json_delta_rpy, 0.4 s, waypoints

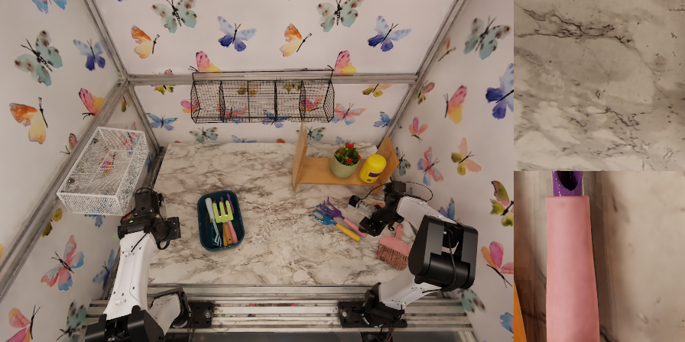R 287 -355 45, 17 17 -97, 72 -70 0, 43. L 226 358 140, 37 9 -92, 23 -97 0, 59. Camera -108 55 894, 62 0 -79, 0 -100 -1

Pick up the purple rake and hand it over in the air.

{"right": {"position": {"x": -1.0, "y": 5.4, "z": -27.3}, "rotation": {"roll": 0.1, "pitch": 0.2, "yaw": 0.5}, "grip": 0.45}, "left": {"position": {"x": 0.0, "y": 0.0, "z": -0.2}, "rotation": {"roll": 0.0, "pitch": 0.0, "yaw": 0.1}, "grip": 0.65}}
